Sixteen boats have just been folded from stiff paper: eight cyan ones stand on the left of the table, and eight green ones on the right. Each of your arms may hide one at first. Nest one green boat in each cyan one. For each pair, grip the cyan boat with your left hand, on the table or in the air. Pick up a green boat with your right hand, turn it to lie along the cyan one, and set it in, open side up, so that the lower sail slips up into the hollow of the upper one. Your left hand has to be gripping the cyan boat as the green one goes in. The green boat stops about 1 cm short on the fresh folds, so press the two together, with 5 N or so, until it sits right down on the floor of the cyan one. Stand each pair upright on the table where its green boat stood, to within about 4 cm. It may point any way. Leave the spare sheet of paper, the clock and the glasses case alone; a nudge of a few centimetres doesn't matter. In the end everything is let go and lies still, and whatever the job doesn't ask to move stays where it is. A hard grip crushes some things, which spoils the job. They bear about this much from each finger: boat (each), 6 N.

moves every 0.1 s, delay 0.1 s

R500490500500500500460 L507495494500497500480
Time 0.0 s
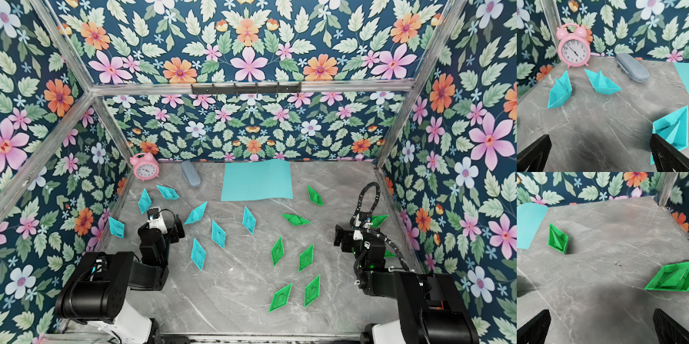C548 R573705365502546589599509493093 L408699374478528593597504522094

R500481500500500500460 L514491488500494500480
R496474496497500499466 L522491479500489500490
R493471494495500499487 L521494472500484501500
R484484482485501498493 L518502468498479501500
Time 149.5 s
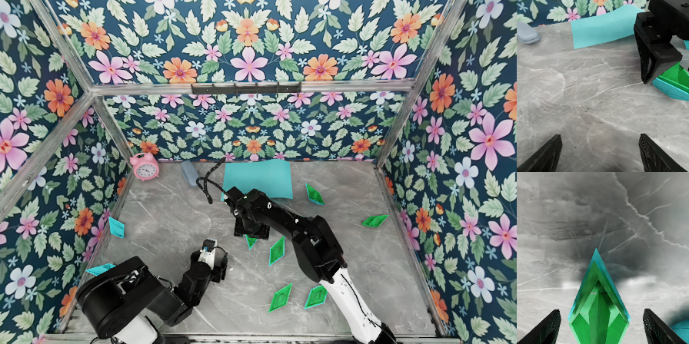C548 R487719364500600508599501488074 L456713349520543588596507474074

R499502502 L504460515515496488500
R499502502 L504463514514496489500
R498500502 L504469512512497491500
R498498502 L505475510509498492500
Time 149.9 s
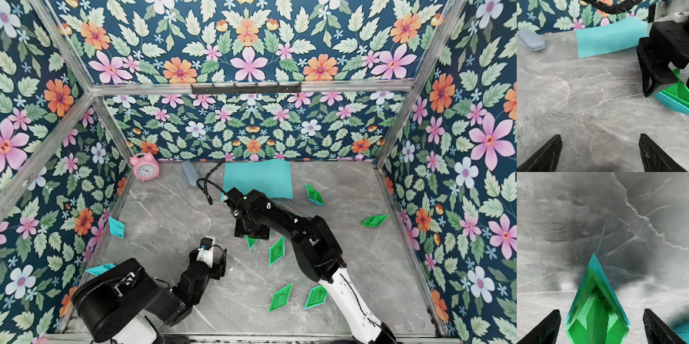C548 R487720364501600508599500489074 L455709350520537591597504477074

R497496502 L505481507507499494500
R497496501 L504488505505500496500
R498497501 L502494502502501498500
R499498500
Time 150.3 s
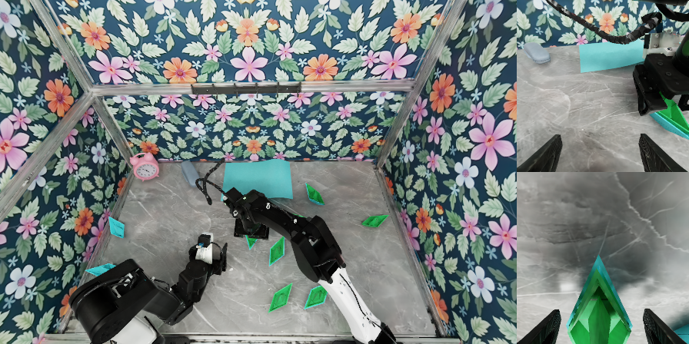C548 R487720365501600509599500489074 L456703353520529594598500479074

L501502499
L502502499
L502502499
L502502499
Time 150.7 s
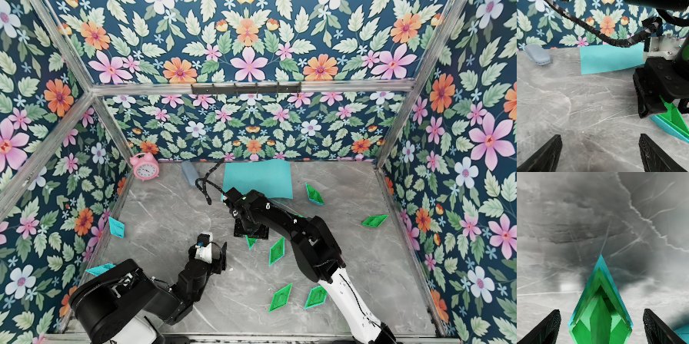C548 R486720365501600509599500489074 L456703353520529594598500479074

L501503499
L500503499
L500503499
L499503499
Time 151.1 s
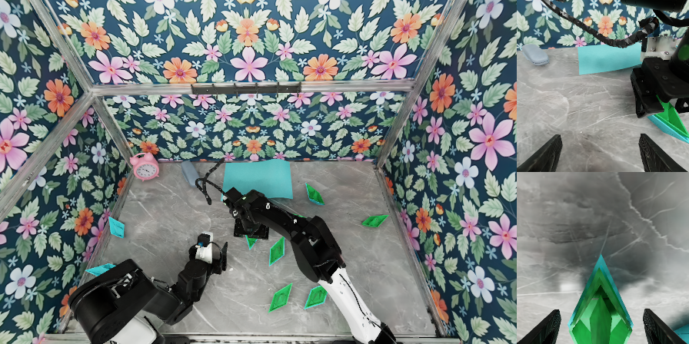C548 R486720365501600509599500489074 L457703353521529593598499478074

L500502500
L500501500
hold
R500499500500500500477 L488501502500495501500
R500499500500501500477 L476500505500490500500
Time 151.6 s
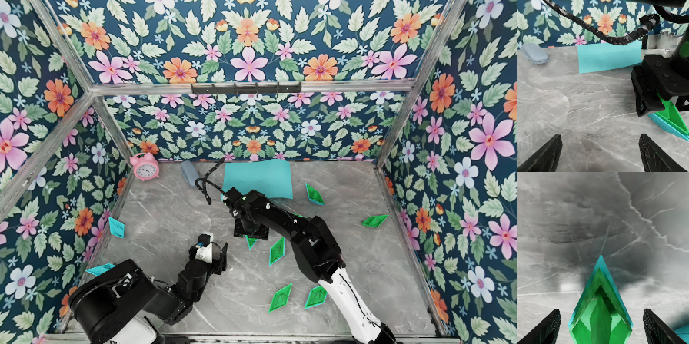C548 R486720365501600509599500489070 L456703353521530593598500478074

R500499500500501500487 L463500507500485500500
L455500507499482500500
R501494500 L452502506499481501500
R501489500 L450505504498481501500
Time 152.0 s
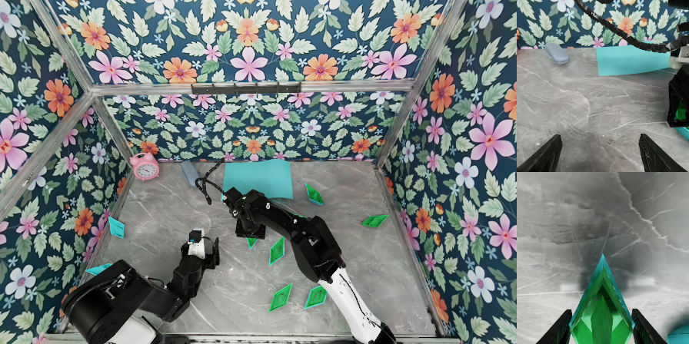C548 R486719365501600509599500489053 L447702357508529595600499492074

R503477499 L450507503497481501500
R506467498 L451506503497481500500
R513459497 L452504503498481500500
R518453496 L453504504498481500500
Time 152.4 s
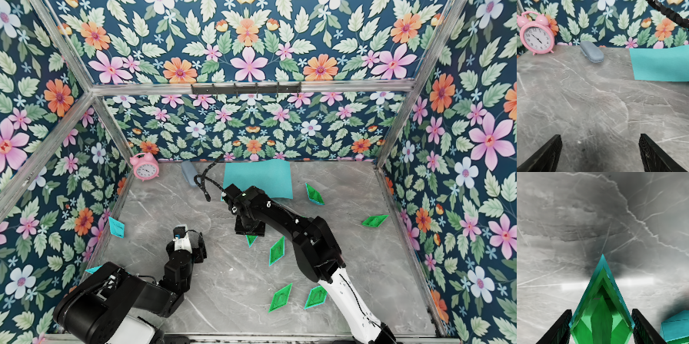C548 R486714365501600509599500489053 L431702360489530595599500511074

R527452495500500500500 L453502505499481500500
R533452495 L454501507499481500500
R542461496 L455502507499481500500
R548472495500499499500 L455504507498481500500
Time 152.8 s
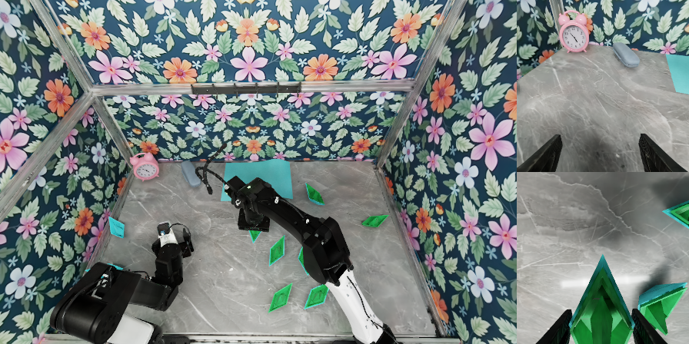C548 R491702363500600510599501490053 L416702362471530591595500530074

R550485494 L455505506498481499500
R547491494 L454504505498480499500
R545494497501497501500 L455504505498480499500
R544493499502497502500 L455505505498480499500
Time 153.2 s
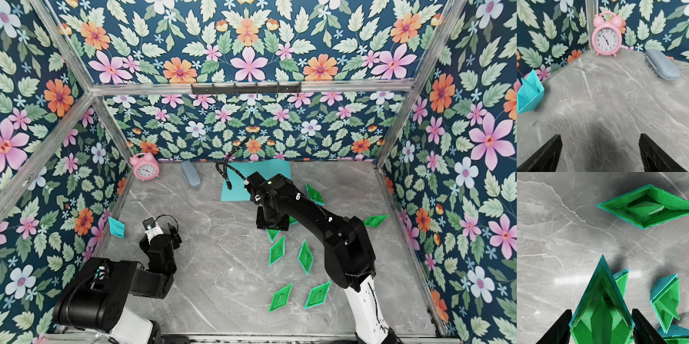C548 R507698360504600507599497489053 L402702366454531583588499548074

R543494500503496503500 L455506504498481499500
R542494499503496503500 L454507503498480500500
R541495498502496503500 L455507503497480500500
R541496498502496504500 L455506503498480499500
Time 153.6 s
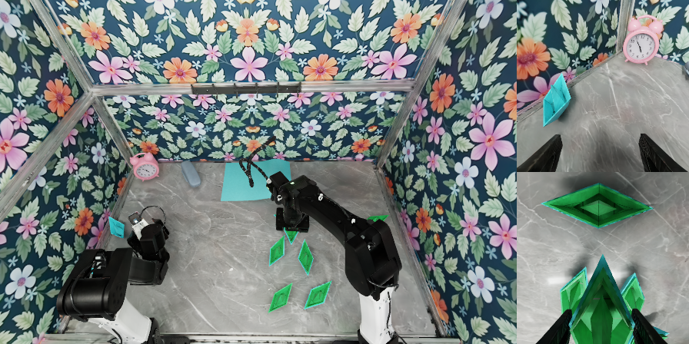C548 R522697358504600507599496490053 L388702369439532573577499564074

R541497497502496503500 L454505503498480499500
R542497496502496503500 L454506501498480499500
R541497497502496503500 L456508501497480499500
R541497496502496503500 L457509500497480499500
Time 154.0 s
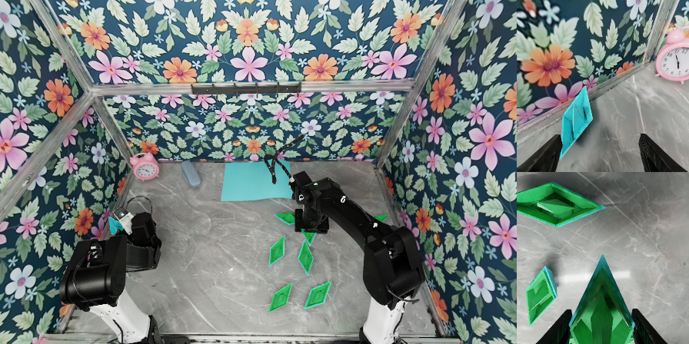C548 R536696357504600507600497491053 L373701373427532560563498578074

R541498496502496503500 L463510499497482499500
R541498495502495503500 L468512497496484499500
R541499494502495503500 L480513495496489499500
R541499494502495503500 L488513494497492499500
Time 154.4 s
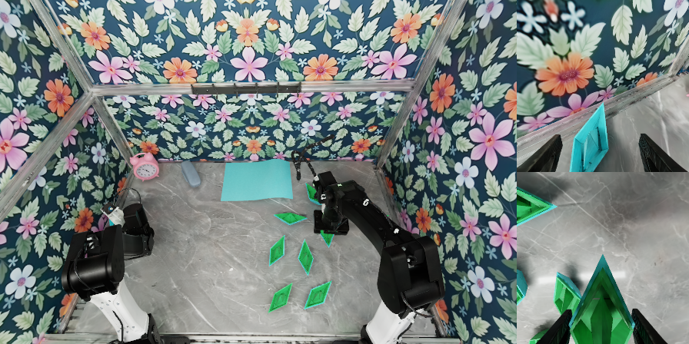C548 R551696355503600507600498491053 L361701375418533548550498587074

R540501494501495502500 L495512493497495499500
R540502494502495502500 L496510494498496500500
R539504494502495502500 L497507495498496500500
R540505493502494503500 L497506496499496500500
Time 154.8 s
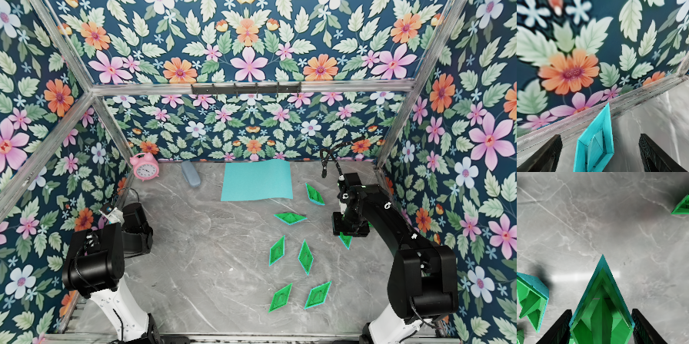C548 R565697353503600507600497491053 L360703374418534545548499588074

R539507494502494503500 L497506496499496500500
R539509495502494502500 L497505497499497500500
R537513495502494502500 L498505497498497500500
R536515495503494502500 L499503497
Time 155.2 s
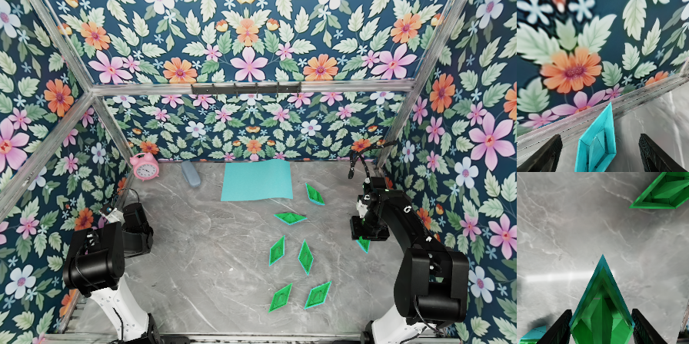C548 R580699351503600507600498492053 L359704374417534543546499589074

R534522496503495503500 L499501499
R530526496502495503500
R518521499502495503500
R512525501502495502500
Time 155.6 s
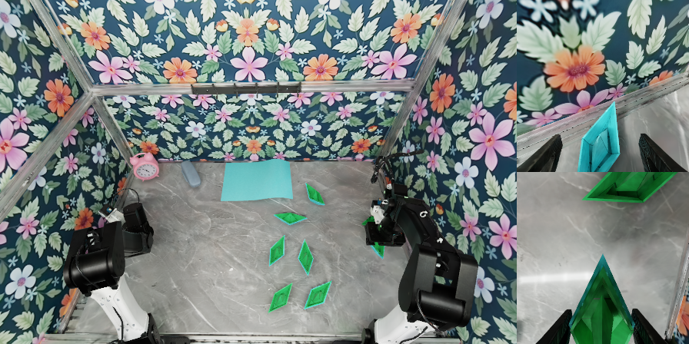C548 R591704348503600507600498493053 L359704373416535541544500590074

R509526501502496503500
R510528500501497503500
R508522500501498503500
R504519500502498502500
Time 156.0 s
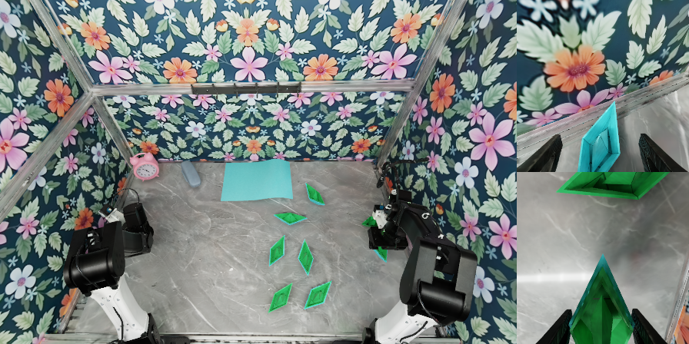C548 R595710348502600507600498496053 L359704373416535541544500590074

R501517500502498503500
R501518499501499503500
R501517499501499503500
R500517498501500503500
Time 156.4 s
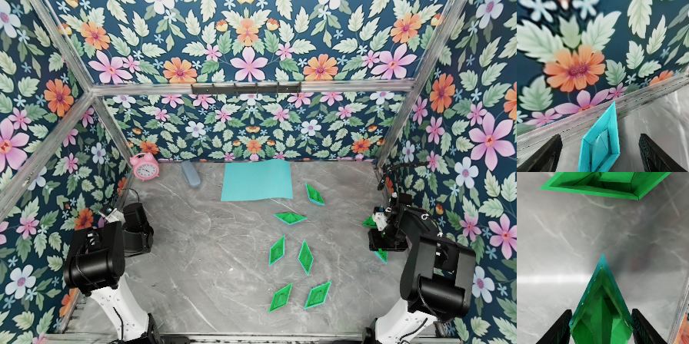C548 R596714349503600509600498497053 L359704373416535541544500590074

R500516498501500503500
R500516498500500503500
R500515498500500503500
R499512497500500503500
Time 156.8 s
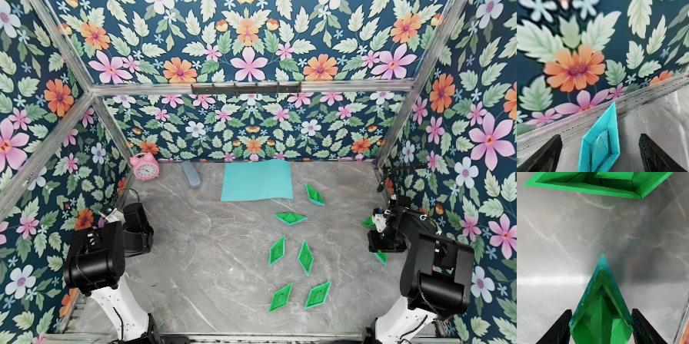C548 R597717349503600509600497497053 L359704373416535541544500590074

R498509496500500503500
R499508496500500503500
R498508496500500503500
R498508495500500503500
